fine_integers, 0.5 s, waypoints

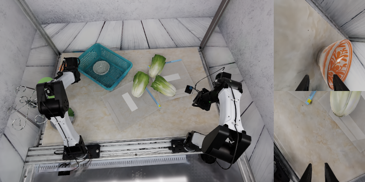R 201 -336 164, 16 29 -94, 87 -49 0, 23. L 493 424 66, 48 50 -72, 66 33 67, 36. Camera -96 2 912, 46 -3 -89, -6 -100 0
20063,-33588,16428,-25393,-14757,-4316,2298,49252,42359,6551,13368,24064,10747,3568

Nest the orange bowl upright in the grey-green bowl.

20081,-33574,16436,-25379,-14747,-4327,2374,51010,43500,5575,13439,23838,10951,3604
